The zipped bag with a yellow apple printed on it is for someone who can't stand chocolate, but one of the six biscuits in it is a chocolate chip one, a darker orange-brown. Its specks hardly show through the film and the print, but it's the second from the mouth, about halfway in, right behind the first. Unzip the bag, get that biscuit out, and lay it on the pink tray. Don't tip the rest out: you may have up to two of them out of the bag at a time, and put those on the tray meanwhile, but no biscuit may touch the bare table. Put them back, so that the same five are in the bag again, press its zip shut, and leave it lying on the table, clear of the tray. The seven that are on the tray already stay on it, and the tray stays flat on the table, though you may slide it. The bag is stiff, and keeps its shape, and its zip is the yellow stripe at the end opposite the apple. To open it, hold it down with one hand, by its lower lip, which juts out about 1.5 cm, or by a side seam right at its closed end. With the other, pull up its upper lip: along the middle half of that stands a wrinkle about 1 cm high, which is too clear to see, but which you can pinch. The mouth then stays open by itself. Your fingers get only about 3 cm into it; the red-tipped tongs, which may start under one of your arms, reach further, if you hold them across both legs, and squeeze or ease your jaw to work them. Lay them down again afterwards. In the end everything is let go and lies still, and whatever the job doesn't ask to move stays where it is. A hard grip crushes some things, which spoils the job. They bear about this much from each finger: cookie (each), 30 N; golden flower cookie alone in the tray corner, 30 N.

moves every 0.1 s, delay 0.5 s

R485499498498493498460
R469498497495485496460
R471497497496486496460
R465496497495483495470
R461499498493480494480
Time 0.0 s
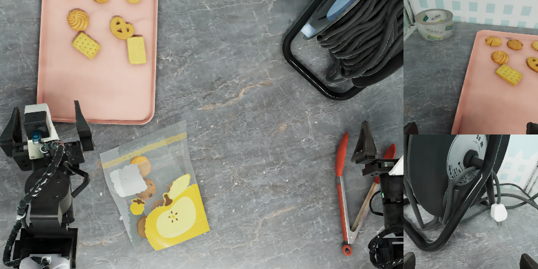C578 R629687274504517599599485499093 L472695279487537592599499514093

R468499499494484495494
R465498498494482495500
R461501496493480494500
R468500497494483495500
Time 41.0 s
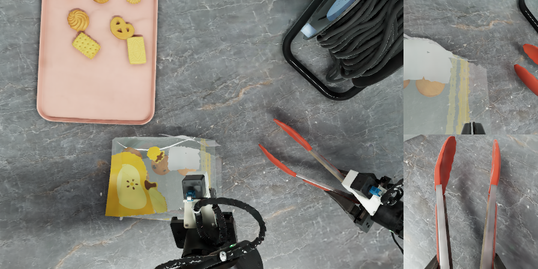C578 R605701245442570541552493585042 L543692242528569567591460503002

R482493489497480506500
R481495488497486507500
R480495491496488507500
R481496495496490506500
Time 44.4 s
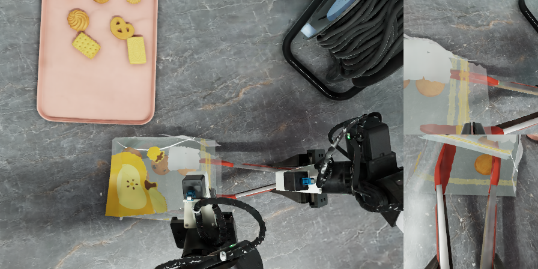C578 R569700246427569499498500600042 L543692242528569567591460503002

R488501514505504496500
R490501513504504495500
R493501513505504495500
R494502512505503493500
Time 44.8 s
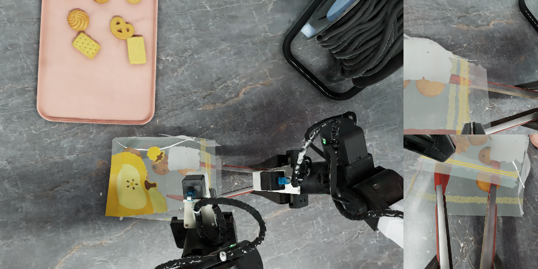C578 R562701247428570498499501600042 L543692242528569567591460503002

R497503511505503490500
R496502512506502490500
R495501511506502492500
R496501511506502494500
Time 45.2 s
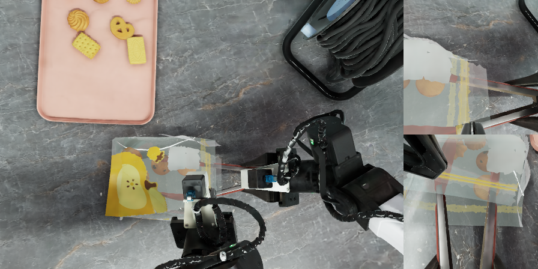C578 R558701247430572498498501600042 L543692242528569567591460503002

R497501511505502495500
R499502511505503496500
R500502511505503496500
R502502511504503497500
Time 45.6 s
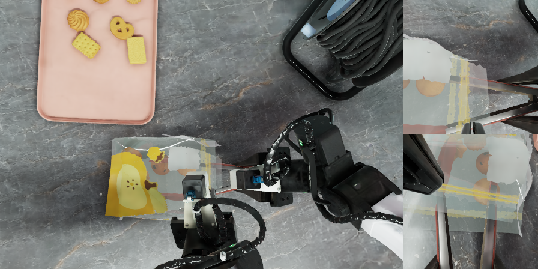C578 R555701247435576498497499600042 L543692242528569567591460503002

R502502511504503497500
R502502511504503498500
R502502510504503498500
R501502510504503498500
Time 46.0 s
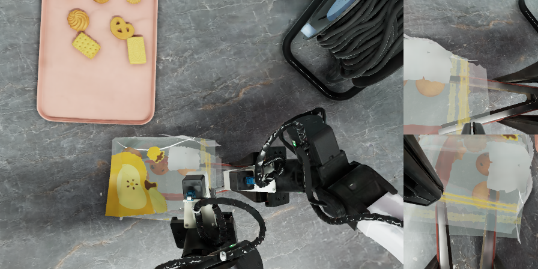C578 R554701247437578499496498600042 L543692242528569567591460503002

R501501509504502499500
R500500506503502500500
R499499504
R499499501
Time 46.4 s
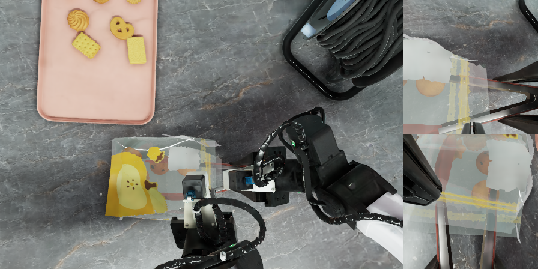C578 R554701248438578499496498600042 L543692242528569567591460503002

hold
hold
R500500498
R500500498
